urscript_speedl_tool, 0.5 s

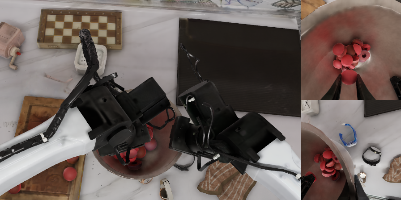R 123 704 240, -27 92 29, 94 32 -15, 8. L 7 700 236, 13 97 20, 94 -19 29, 28. Camera 863, 8 90 42, 100 -8 0

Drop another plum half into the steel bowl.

speedl(in_tool([0.000, 0.000, 0.000, 0.00, 0.00, 0.00]), a=5) # right
rq_move(255) # right
speedl(in_tool([0.000, 0.002, 0.002, 0.00, 0.00, 0.00]), a=5) # left
rq_move(148) # left
